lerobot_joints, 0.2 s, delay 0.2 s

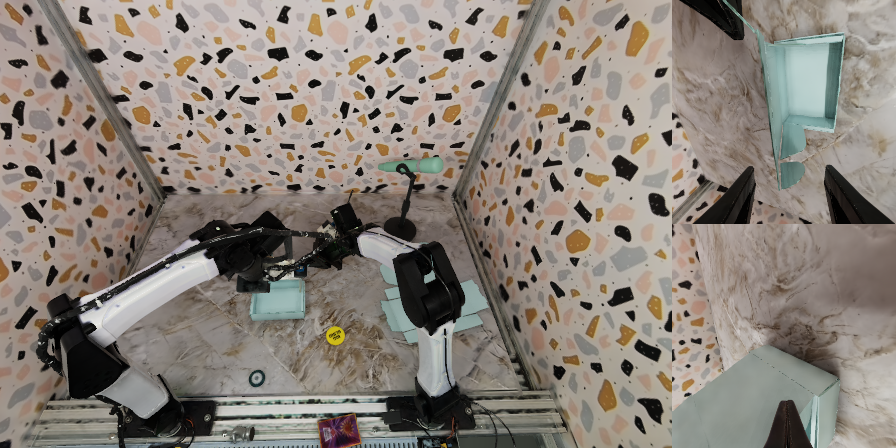R joints 25 114 79 -25 -41 40, 370 -8 100, 7 75 -66, -2 -66 -75, 0. L joints -46 92 89 -73 -15 46, 262 97 204, 36 0 -93, -93 1 -36, 48. Camera -142 -67 858, 66 -3 -75, -2 -100 1
{"right_j1.pos": 25.5, "right_j2.pos": 114.2, "right_j3.pos": 79.3, "right_j4.pos": -25.2, "right_j5.pos": -41.2, "right_j6.pos": 40.3, "right_grip.pos": 0, "left_j1.pos": -46.0, "left_j2.pos": 91.9, "left_j3.pos": 89.0, "left_j4.pos": -72.7, "left_j5.pos": -15.4, "left_j6.pos": 46.5, "left_grip.pos": 52}

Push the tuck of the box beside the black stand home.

{"right_j1.pos": 25.5, "right_j2.pos": 114.2, "right_j3.pos": 79.3, "right_j4.pos": -25.2, "right_j5.pos": -41.2, "right_j6.pos": 40.3, "right_grip.pos": 1, "left_j1.pos": -44.2, "left_j2.pos": 93.9, "left_j3.pos": 81.8, "left_j4.pos": -61.5, "left_j5.pos": -18.3, "left_j6.pos": 46.0, "left_grip.pos": 43}
